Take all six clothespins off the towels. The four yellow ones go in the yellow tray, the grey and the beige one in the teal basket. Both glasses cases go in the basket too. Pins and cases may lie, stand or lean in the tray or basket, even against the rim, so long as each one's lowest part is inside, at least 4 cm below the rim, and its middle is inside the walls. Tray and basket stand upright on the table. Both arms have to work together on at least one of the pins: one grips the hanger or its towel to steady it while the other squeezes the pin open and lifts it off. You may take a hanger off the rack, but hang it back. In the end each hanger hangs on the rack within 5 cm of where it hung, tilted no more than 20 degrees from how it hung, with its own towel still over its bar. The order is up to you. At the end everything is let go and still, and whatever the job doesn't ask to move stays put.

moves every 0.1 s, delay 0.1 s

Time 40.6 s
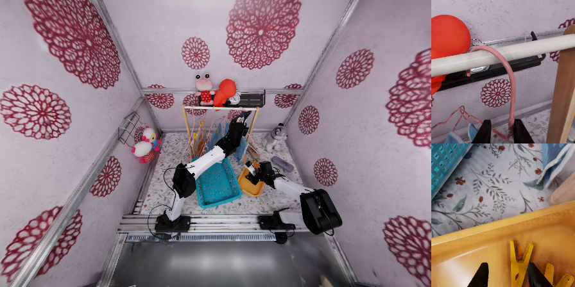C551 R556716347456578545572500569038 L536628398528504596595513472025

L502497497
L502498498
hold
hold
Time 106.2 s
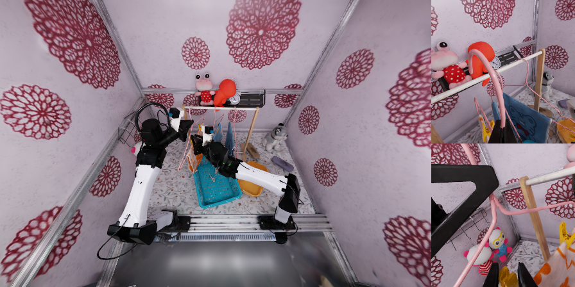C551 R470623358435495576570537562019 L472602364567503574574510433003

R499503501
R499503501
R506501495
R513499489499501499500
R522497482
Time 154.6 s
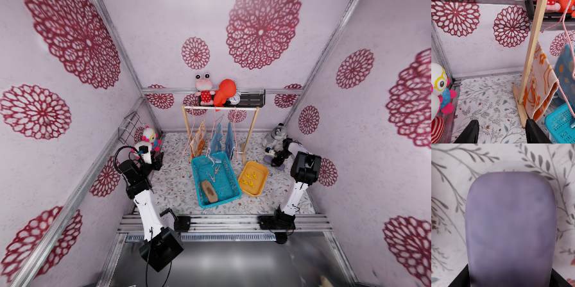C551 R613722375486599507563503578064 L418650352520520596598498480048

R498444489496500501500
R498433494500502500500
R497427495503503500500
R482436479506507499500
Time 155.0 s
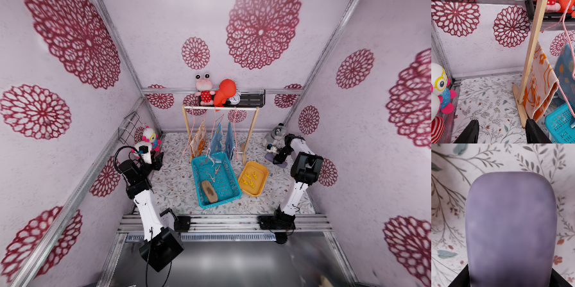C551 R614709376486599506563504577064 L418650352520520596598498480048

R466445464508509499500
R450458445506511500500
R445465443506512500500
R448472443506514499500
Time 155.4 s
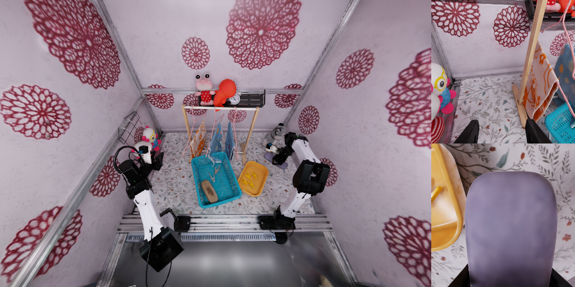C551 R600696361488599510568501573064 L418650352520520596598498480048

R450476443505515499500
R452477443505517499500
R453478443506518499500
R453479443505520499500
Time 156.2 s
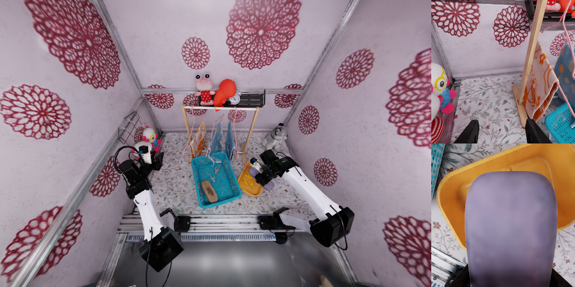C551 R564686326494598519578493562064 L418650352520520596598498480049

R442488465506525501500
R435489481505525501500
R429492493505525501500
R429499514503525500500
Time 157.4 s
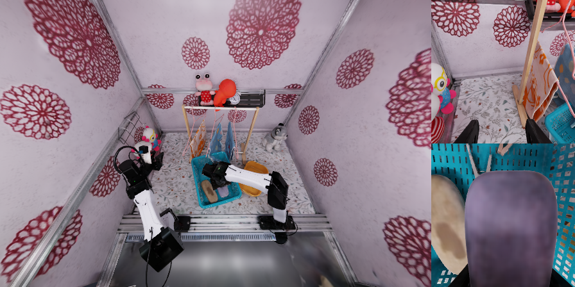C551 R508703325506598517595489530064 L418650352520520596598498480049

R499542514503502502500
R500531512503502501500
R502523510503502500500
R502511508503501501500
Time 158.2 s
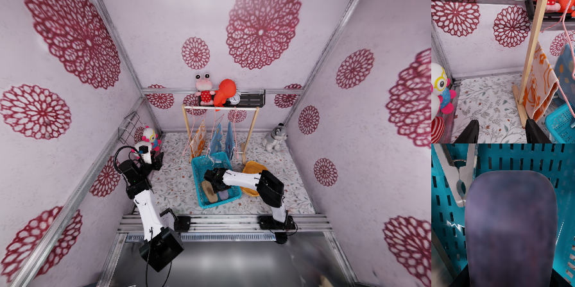C551 R509720326507598517595488528064 L418650352520520596598498480049

R503498506502501500511
R504498506502501500507
R503498504
R501497502
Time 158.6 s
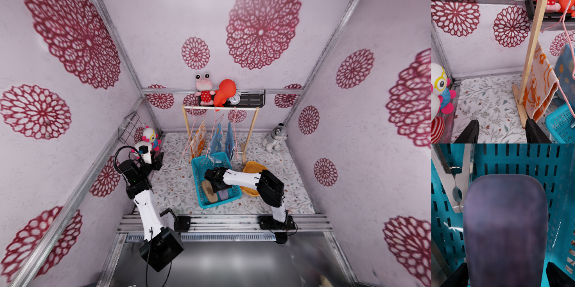C551 R510720327508598517595488527075 L418650352520520596598498480049

R500496501
R499496500
R499497500
R499496500
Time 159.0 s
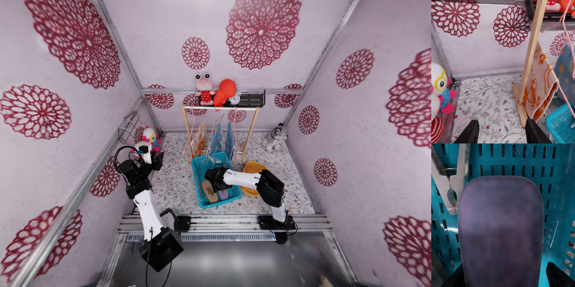C551 R510720327508598518595487527075 L418650352520520596598498480049

R499497500
R499497500
R499497500
R499497500
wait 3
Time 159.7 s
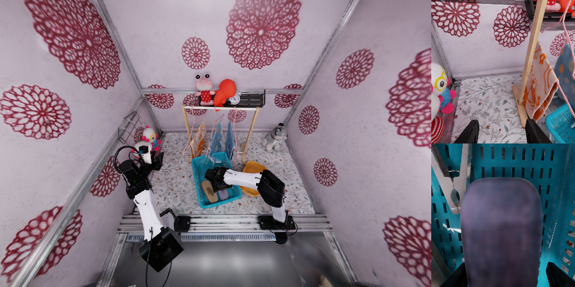C551 R510720328507598519595488527075 L418650352520520596598498480049

hold
R505489496499500497500
R511478492497500494500
R509458492498499495500
R506442494499499497500
R500434496503493502500
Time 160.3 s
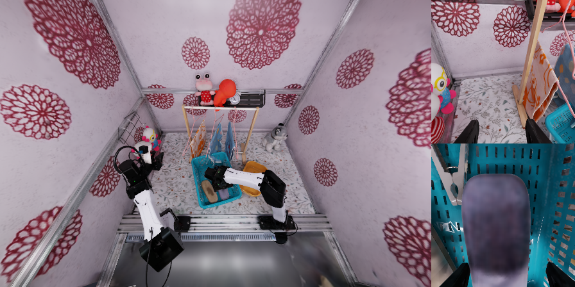C551 R511710327509598518595486527075 L418650352520520596598498480049

R498433497506488506500
R506440493511479511500
R512444491515472516500
R519460490513476513500
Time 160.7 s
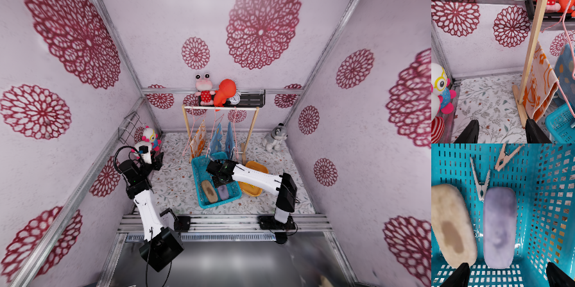C551 R513689326494596527592495540075 L418650352520520596598498480049

R516472492510482511500
R503490499506489506500
R497503501502494501500
R492506502500496500500
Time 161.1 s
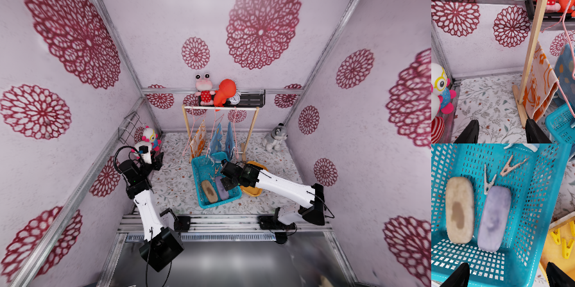C551 R518681322482592534586498552075 L418650352520520596598498480049

R492506503
R493506502
R493506502
R494506502
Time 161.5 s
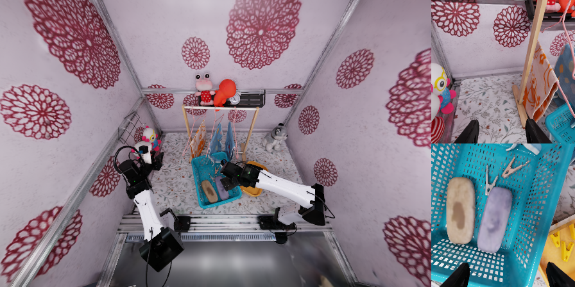C551 R518681323480592535584498553075 L418650352520520596598498480049

R496506501
R498504500
hold
hold
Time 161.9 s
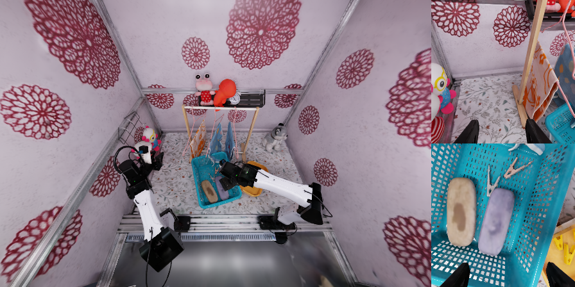C551 R516682323480592534584498554075 L418650352520520596598498480049

hold
hold
hold
hold
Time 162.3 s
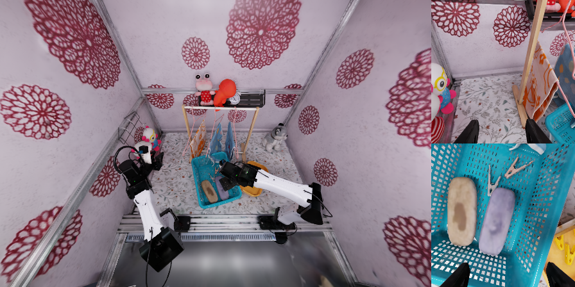C551 R516683323480592533584499554075 L418650352520520596598498480049

hold
hold
hold
hold
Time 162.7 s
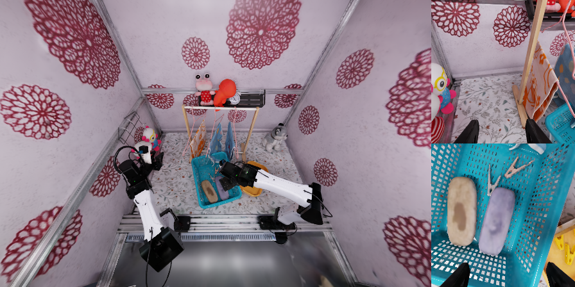C551 R517683323480592533584499554075 L418650352520520596598498480049

hold
hold
hold
hold
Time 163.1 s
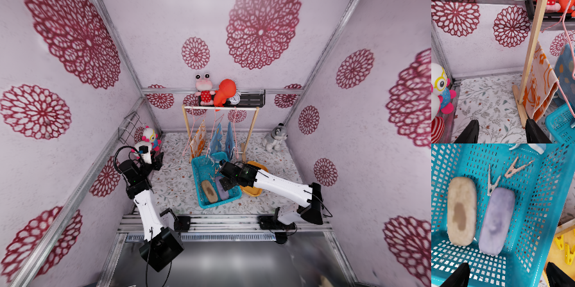C551 R517683323480592533584498554075 L418650352520520596598498480049

done
